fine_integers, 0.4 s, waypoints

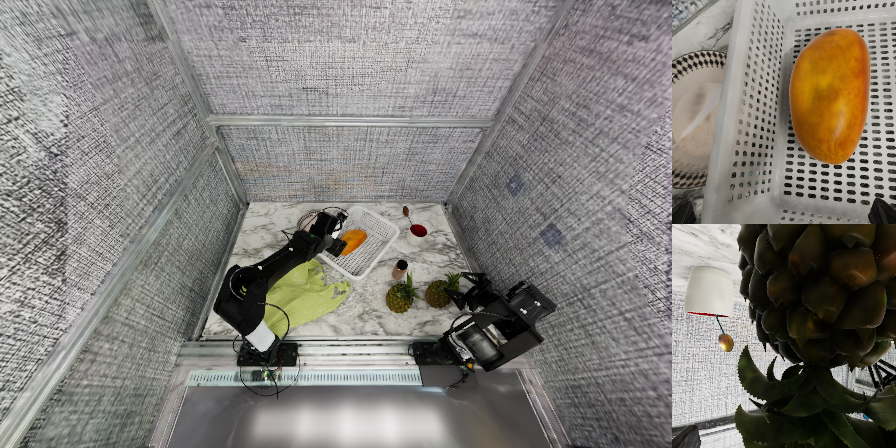R 192 -355 169, 75 50 -44, -58 81 -7, 92. L 382 84 170, 62 -25 -74, -57 -80 -20, 92. Camera -132 79 882, 64 -1 -77, -1 -100 1
19189,-35522,16860,-6630,19288,3250,9211,38239,8378,17024,27335,-9859,11142,9205

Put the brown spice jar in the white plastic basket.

18148,-35776,17279,-8359,19396,2611,9277,34978,13944,17700,27955,-8721,9923,9276
